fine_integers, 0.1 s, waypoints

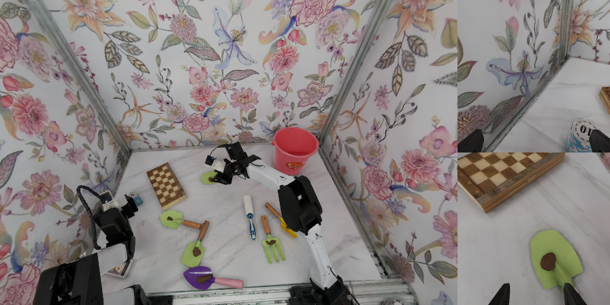R 470 47 96, 26 69 -67, 96 -25 10, 48. L 336 457 133, 80 56 -20, 56 -83 -8, 94. Camera -58 -13 822, 68 -1 -73, -5 -100 -3
47019,4690,9620,-19834,-15984,-9649,4805,33564,45654,13333,-20714,-5603,-16495,9400

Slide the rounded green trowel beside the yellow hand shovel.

51657,-1452,9040,-19116,-16425,-9370,4826,33534,45654,13291,-20745,-5574,-16489,9400
